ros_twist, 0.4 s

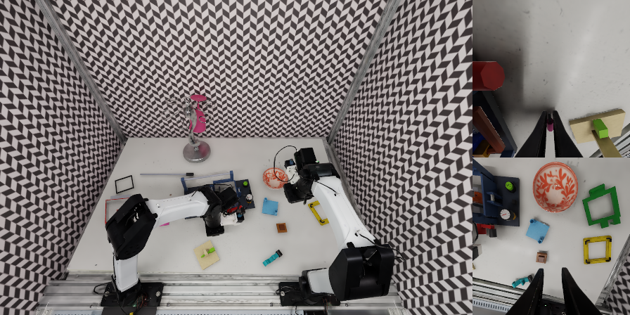R 288 -266 166, 25 8 -96, 25 -97 -1, 28. L 220 30 19, -1 1 -100, -98 -19 1, 9. Camera -107 -60 880, 63 0 -77, 0 -100 -1

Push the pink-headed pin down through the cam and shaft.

right_twist: {linear: {x: 0.000, y: 0.000, z: 0.000}, angular: {x: 0.00, y: 0.00, z: 0.00}}
right_gripper: {position: 0.027}
left_twist: {linear: {x: -0.002, y: -0.002, z: 0.044}, angular: {x: 0.01, y: 0.01, z: -0.02}}
left_gripper: {position: 0.000}
